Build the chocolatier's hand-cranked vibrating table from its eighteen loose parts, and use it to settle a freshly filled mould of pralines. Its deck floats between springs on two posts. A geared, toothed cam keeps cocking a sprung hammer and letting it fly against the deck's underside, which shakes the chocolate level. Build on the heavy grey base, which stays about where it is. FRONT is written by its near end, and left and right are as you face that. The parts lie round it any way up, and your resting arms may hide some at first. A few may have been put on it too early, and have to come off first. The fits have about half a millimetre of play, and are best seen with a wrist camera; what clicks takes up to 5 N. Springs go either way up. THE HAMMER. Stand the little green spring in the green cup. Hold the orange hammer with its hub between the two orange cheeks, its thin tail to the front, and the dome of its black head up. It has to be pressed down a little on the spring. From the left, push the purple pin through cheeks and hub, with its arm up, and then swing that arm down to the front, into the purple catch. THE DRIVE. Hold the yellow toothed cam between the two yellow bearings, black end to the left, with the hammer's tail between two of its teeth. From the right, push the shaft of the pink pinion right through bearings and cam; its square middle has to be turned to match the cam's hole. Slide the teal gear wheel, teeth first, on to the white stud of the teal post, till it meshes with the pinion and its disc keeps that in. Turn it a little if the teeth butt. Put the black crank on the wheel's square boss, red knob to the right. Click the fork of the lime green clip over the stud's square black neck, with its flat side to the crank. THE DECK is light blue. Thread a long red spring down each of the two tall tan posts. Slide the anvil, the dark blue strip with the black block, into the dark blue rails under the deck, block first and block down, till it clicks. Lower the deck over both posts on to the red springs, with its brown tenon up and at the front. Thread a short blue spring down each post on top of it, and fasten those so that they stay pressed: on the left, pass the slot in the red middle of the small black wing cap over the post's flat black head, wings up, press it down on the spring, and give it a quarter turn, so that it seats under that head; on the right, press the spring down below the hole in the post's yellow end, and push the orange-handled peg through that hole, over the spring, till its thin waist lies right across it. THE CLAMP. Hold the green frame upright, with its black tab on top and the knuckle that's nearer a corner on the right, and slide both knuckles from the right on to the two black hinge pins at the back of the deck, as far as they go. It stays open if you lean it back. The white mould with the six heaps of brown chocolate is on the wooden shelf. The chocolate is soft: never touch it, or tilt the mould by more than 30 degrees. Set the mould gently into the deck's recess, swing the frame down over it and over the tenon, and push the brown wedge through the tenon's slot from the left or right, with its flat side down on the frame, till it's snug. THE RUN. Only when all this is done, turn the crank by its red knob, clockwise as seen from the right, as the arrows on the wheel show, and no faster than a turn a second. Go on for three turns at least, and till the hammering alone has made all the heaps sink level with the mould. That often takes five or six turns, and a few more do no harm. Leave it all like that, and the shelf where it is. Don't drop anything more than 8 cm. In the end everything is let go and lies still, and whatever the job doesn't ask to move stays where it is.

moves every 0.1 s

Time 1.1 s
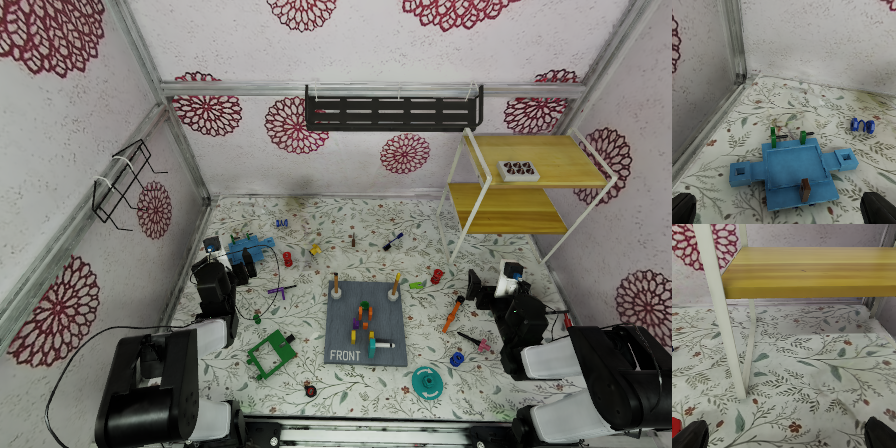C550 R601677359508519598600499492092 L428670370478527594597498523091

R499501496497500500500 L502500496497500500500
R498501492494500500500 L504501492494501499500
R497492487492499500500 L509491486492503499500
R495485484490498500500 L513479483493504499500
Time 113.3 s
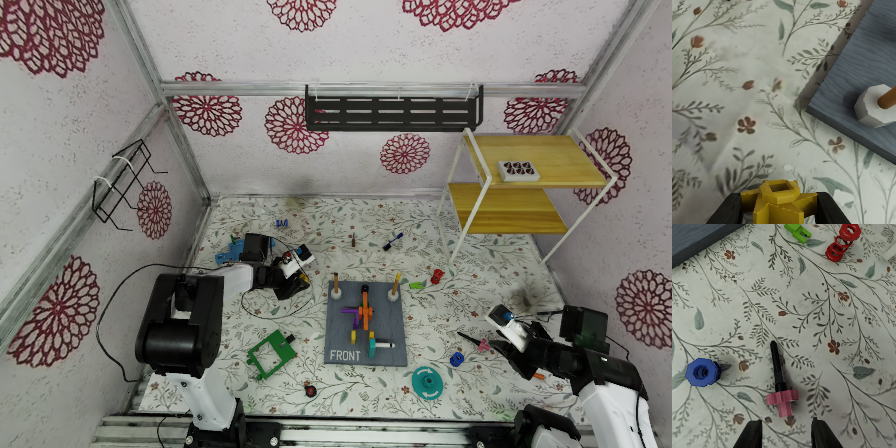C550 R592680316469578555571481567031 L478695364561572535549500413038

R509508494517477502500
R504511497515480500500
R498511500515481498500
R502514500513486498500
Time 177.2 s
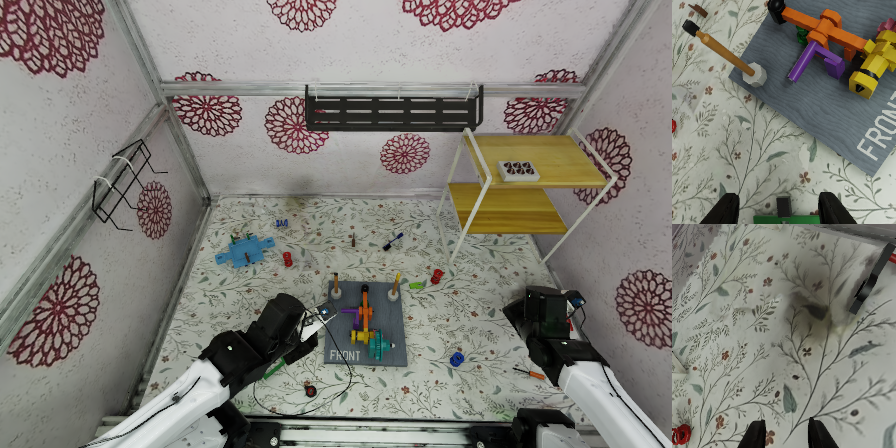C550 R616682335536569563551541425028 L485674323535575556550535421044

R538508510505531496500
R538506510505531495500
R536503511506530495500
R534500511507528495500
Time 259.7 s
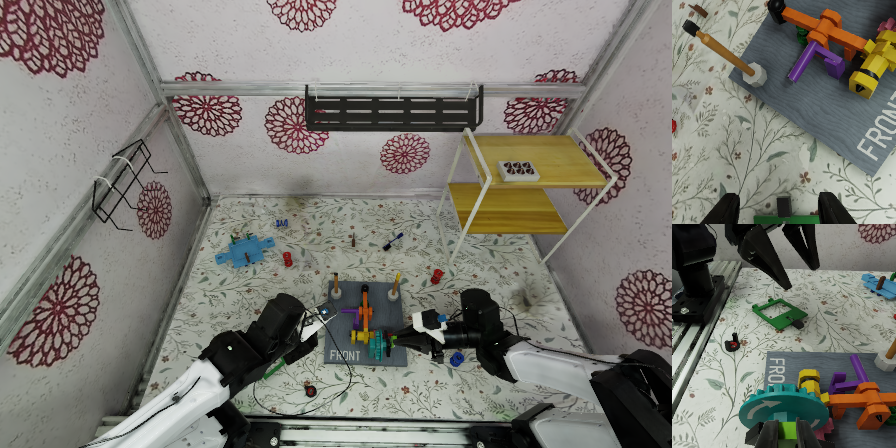C550 R534676315404526505504498600013 L485674323535575556550535421043

R501505499497500498490
R500502499
hold
hold
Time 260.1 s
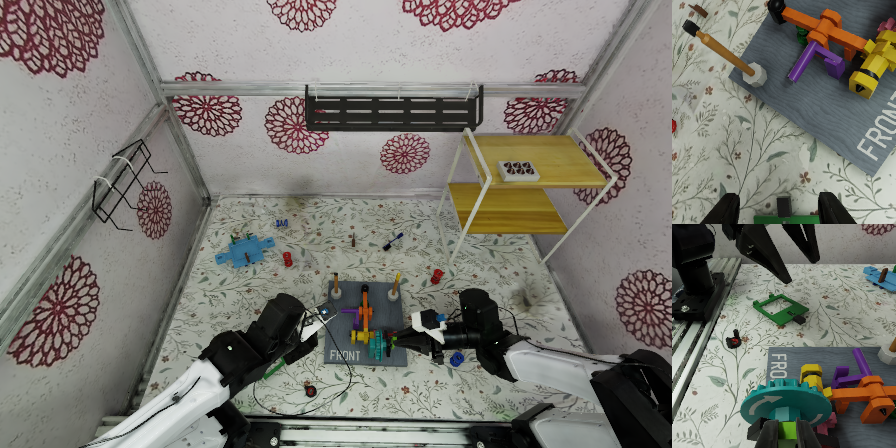C550 R534677315404528504505500600013 L485674323535575556550535421043

hold
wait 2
R499501500
R498501500500500501490
R497502500
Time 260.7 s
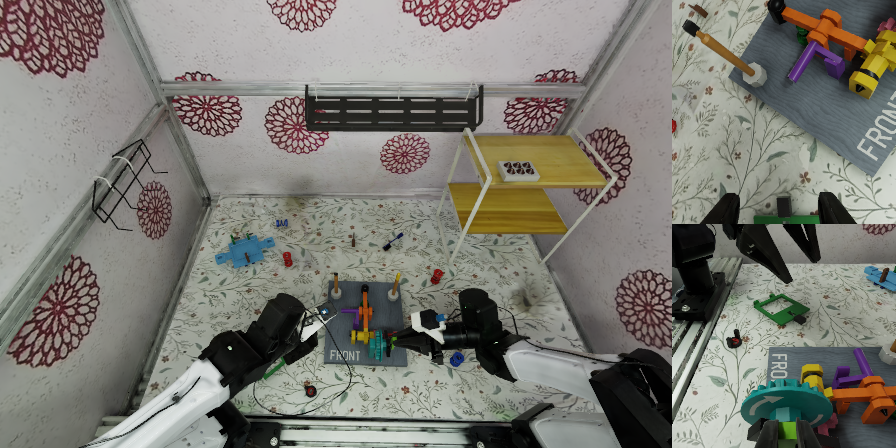C550 R533677315404528504504500600013 L485674323535575556550535421043

R497502500
R498502501
R499503501
R499504501
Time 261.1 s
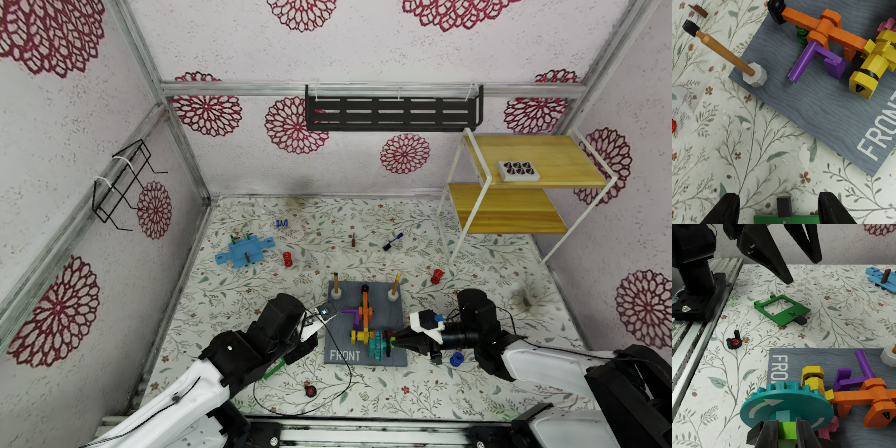C550 R533677315404528503504501600013 L485674323535575556550535421043

R499504500
R499504500
R499505499
R500505500
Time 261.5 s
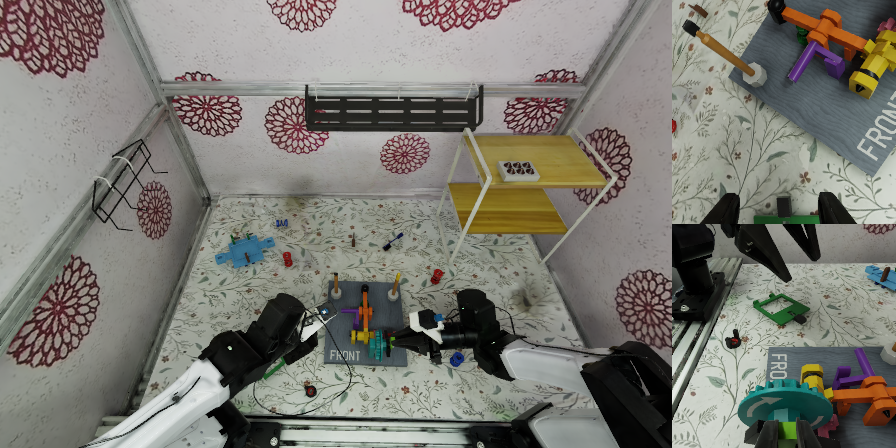C550 R533678315404527504504501600013 L485674323535575556550535421043

R501505501
R501505501
R501505501
R501506501
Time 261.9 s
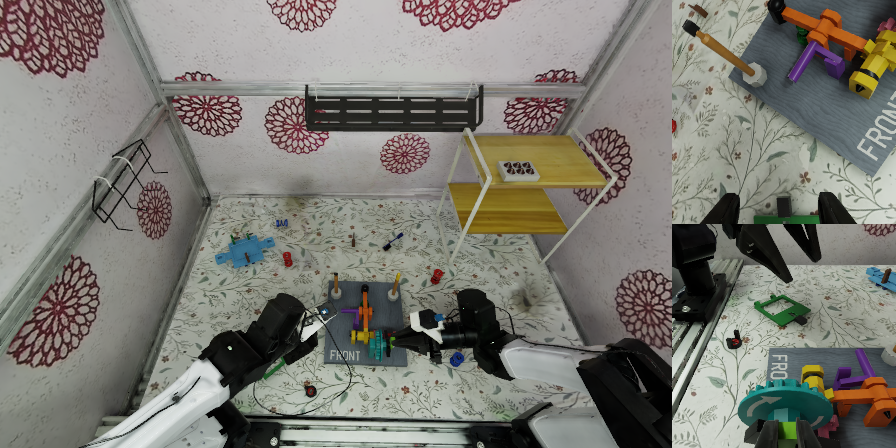C550 R533678315404527503503501600013 L485674323535575556550535421043

R502506501
R502507501
R502507501
R502509501
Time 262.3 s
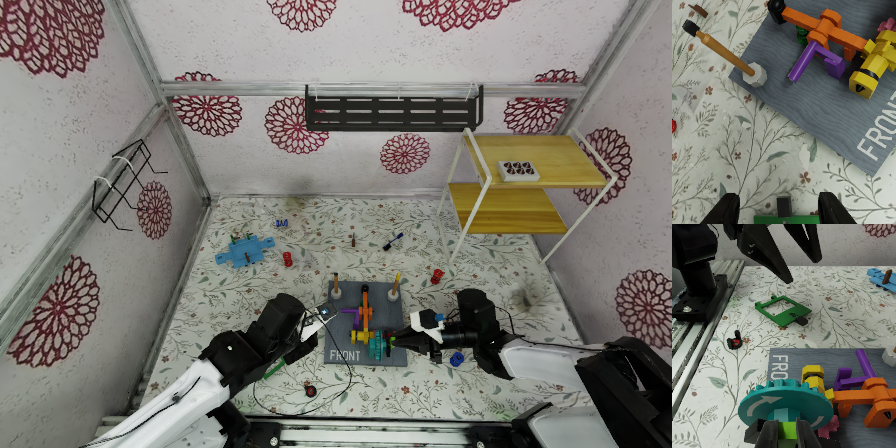C550 R533678315403526502503501600013 L485674323535575556550535421043

R502510500
R501512500
R501513499
R500515499
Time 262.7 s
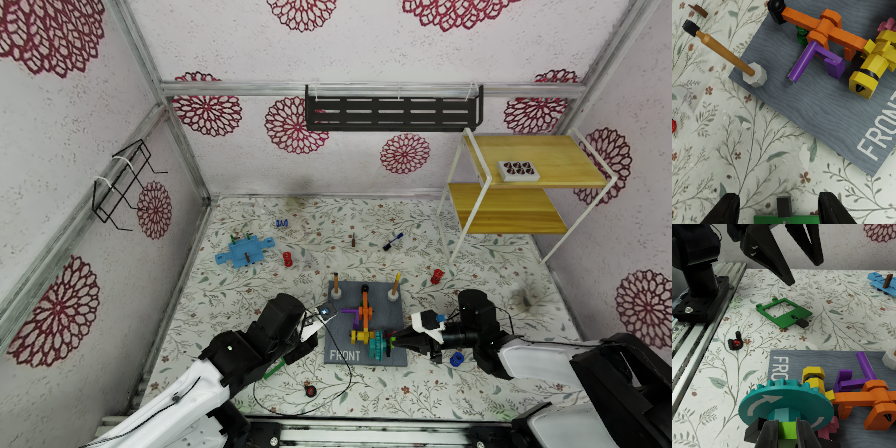C550 R533678315403524502502500600013 L485674323535575556550535421043

R500500500500500500490
hold
hold
hold
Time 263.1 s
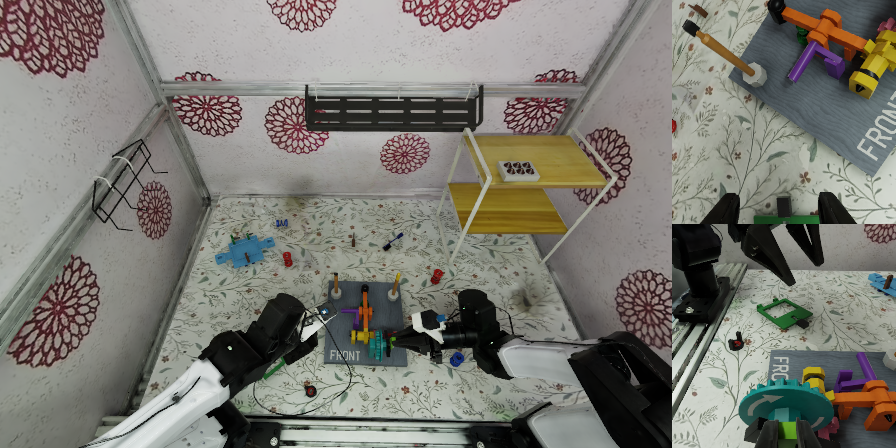C550 R533678315403524501501500600013 L485674323535575556550535421043

hold
hold
hold
hold
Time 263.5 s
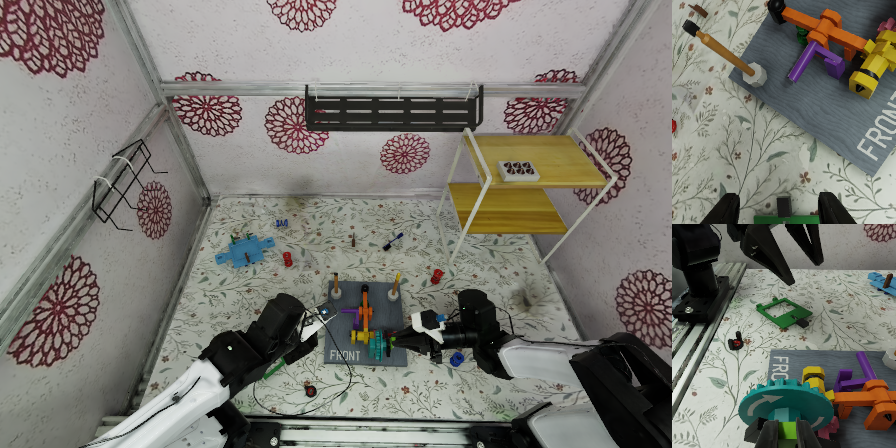C550 R533678315403524502502500600013 L485674323535575556550535421043

hold
R501498499501501499490
R501495498500503498490
R501495498
R502497499
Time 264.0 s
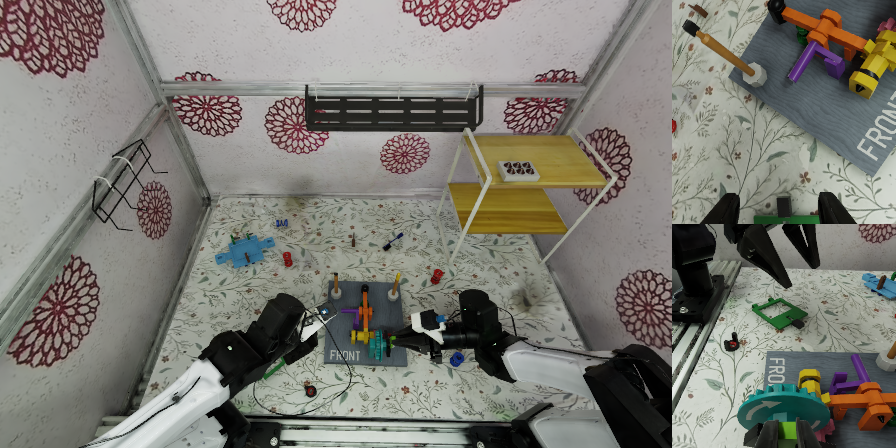C550 R533676315404526505504498600013 L485674323535575556550535421043

R502501498
R502502498
R501501498
R501500498
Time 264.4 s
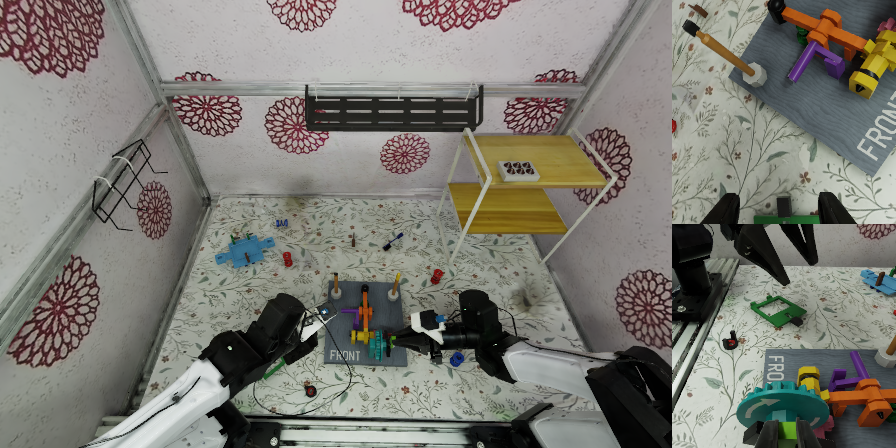C550 R533677315404527505505498600013 L485674323535575556550535421043

R501500498
R501500498
R501500498
R501500498
R501500498
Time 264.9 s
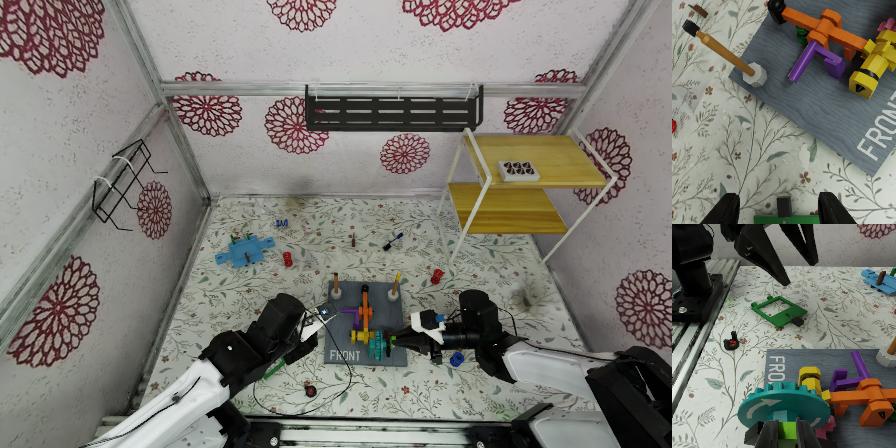C550 R533677315404527505505499600013 L485674323535575556550535421043

R501500498
R501501498
hold
hold
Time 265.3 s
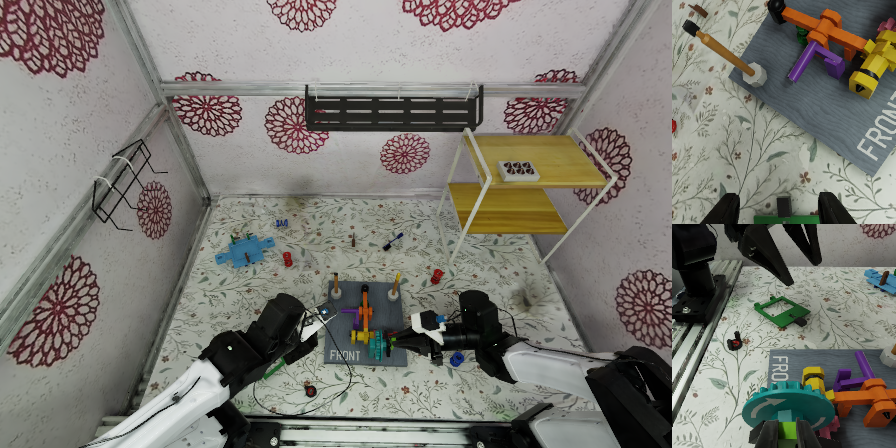C550 R533677314404527504504500600013 L485674323535575556550535421043

hold
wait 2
R501500502501500501490
R502500504500501502490
R501502503
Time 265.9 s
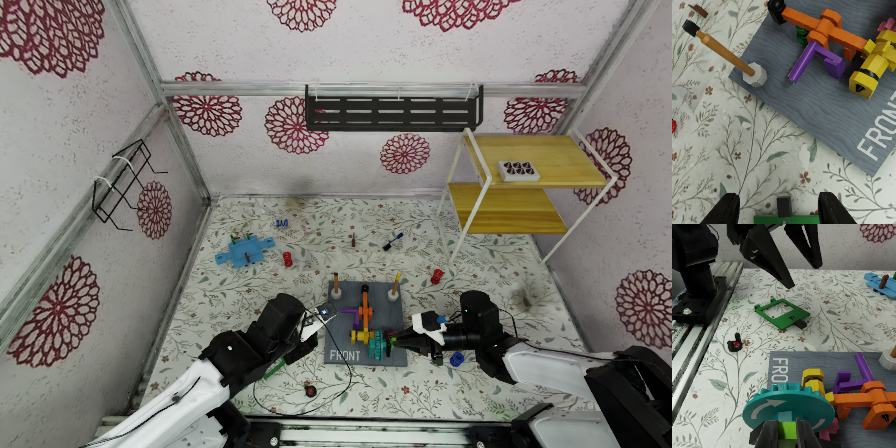C550 R533676314403525504504499600013 L485674323535575556550535421043

R501504502
R500504501
R500504501
R500505501
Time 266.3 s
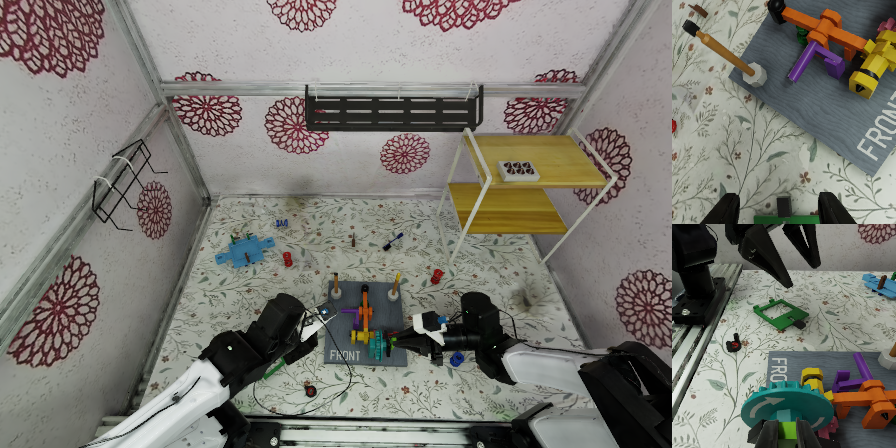C550 R533677314403524504504499600013 L485674323535575556550535421043

R500506501
R500506502
R501506502
R501505502
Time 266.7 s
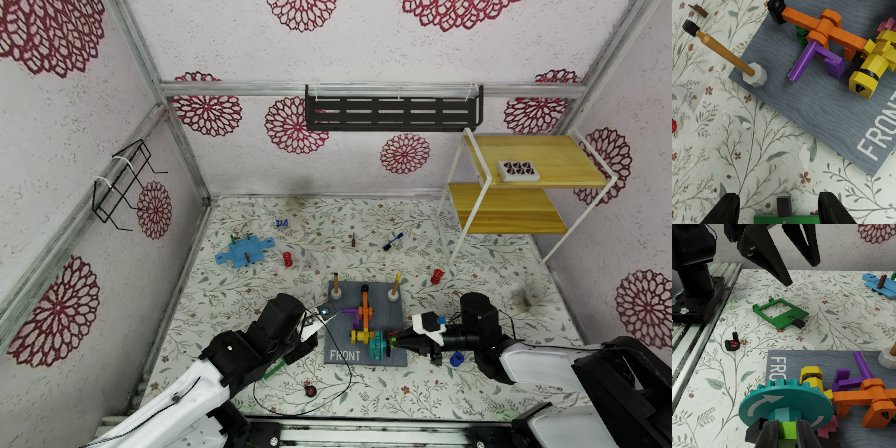C550 R533678315403524505504499600013 L485674323535575556550535421043

R502505501
R502505501
R502506501
R502506501
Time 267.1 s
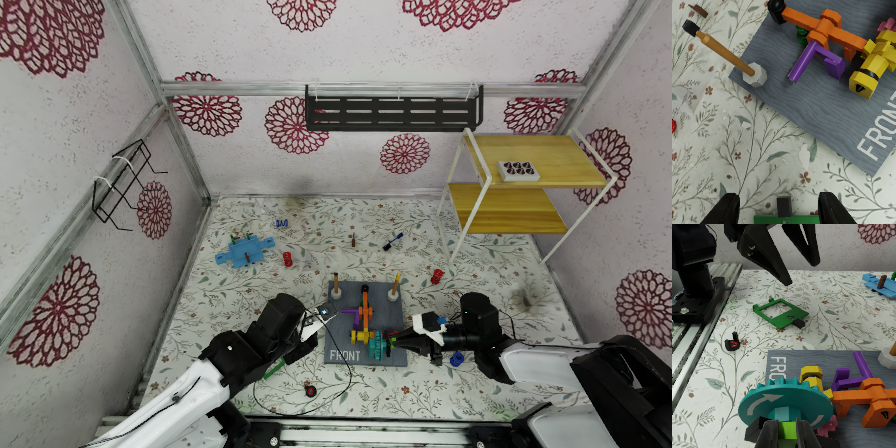C550 R533678315403524504504499600013 L485674323535575556550535421043

R503506501
R502507500
R501509499499500498490
R500511499
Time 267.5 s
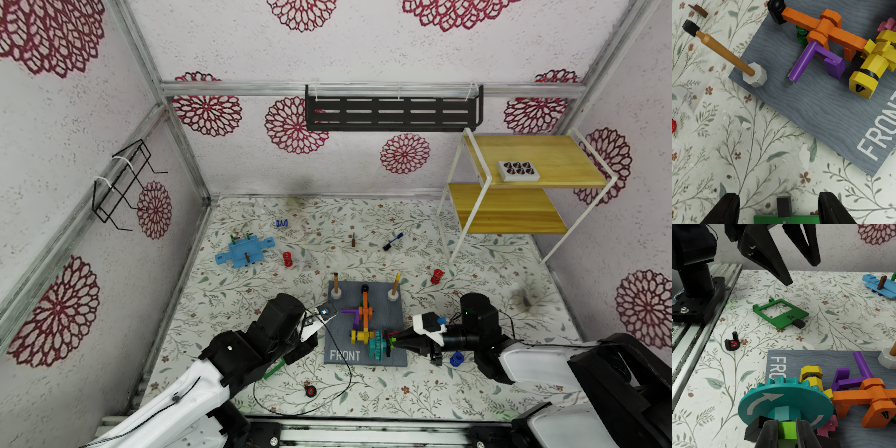C550 R533678315403523504504499600013 L485674323535575556550535421043

R500512499
R500514499
R500515500498501498490
R500516501497501497490
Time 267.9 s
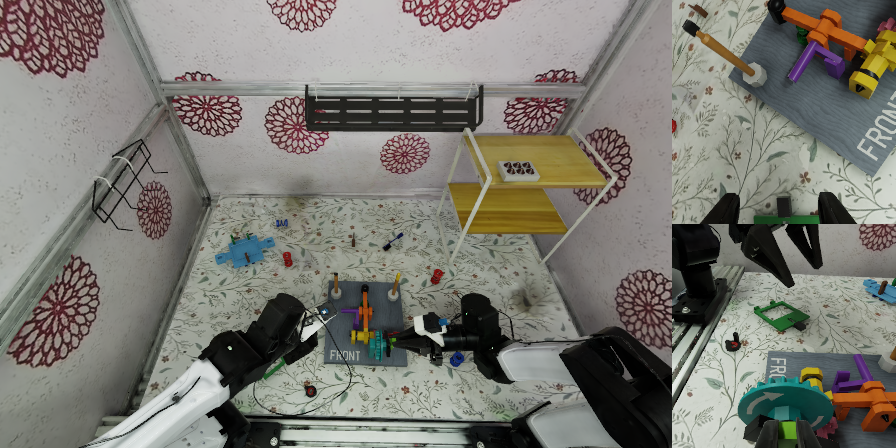C550 R534679315402521503503497600013 L485674323535575556550535421043

R499517501496502496490
R499516501496502496490
R499512501498502497490
R500509501498502497490
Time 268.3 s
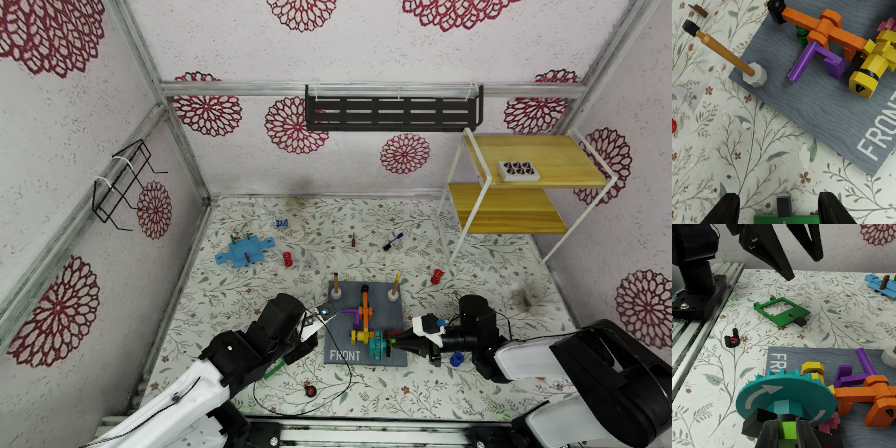C550 R533681315403522503503498600013 L485674323535575556550535421043

R500509501498502497490
R500509501498502497490
R500509501498502497490
R500509501498502497490
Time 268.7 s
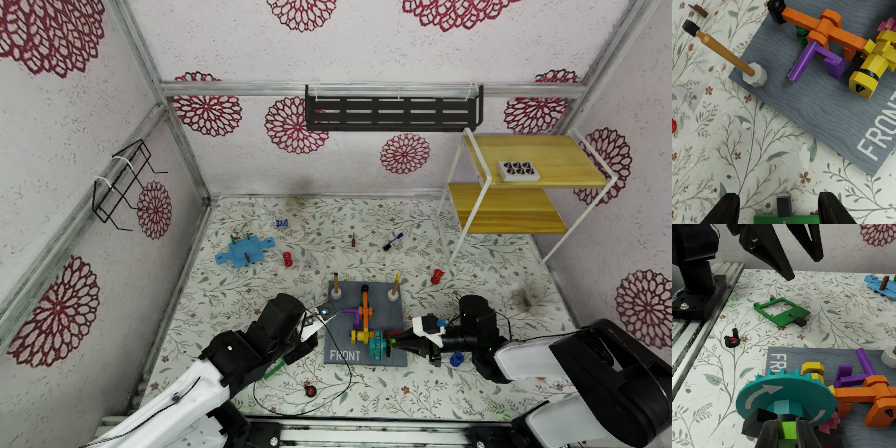C550 R533681315403522503503497600013 L485674323535575556550535421043

R500509500497502497490
R501504500499501499514
R502499499500500500508
R502499499500500500506
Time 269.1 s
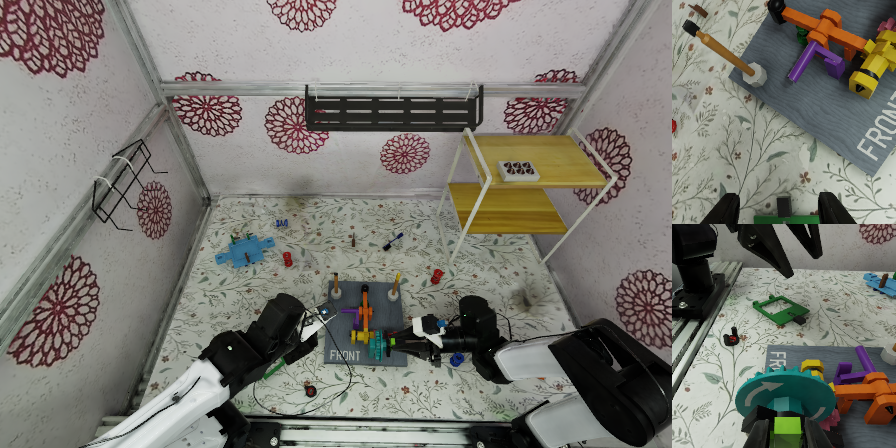C550 R534681315403523504504498600022 L485674323535575556550535421043

R502498500
R502497500
R501497500
R501497499
R501497500
R501497500
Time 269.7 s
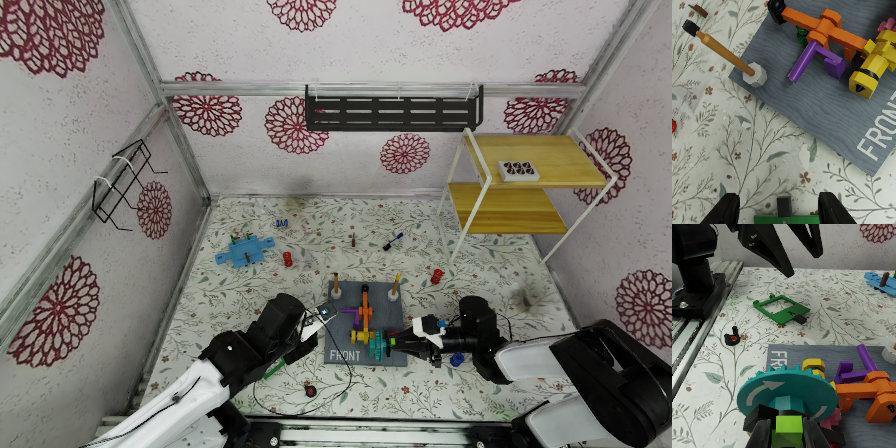C550 R534681315403523504504498600021 L485674323535575556550535421043

R500497499
R500498499
hold
hold
